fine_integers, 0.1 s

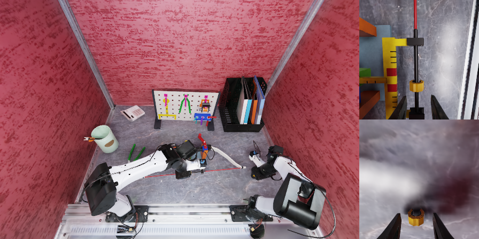R 183 -391 24, 9 3 -100, 25 -97 0, 42. L 164 12 125, 5 -35 -93, -100 -9 -2, 34. Camera -111 64 879, 63 -2 -77, -1 -100 2
18317,-39066,2384,-30985,-3883,-1492,4164,16434,1161,12522,21216,-19493,4061,3378

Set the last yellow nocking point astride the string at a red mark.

18254,-38860,1311,-31007,-3998,-1575,4234,16690,905,13985,20968,-19445,4539,3396
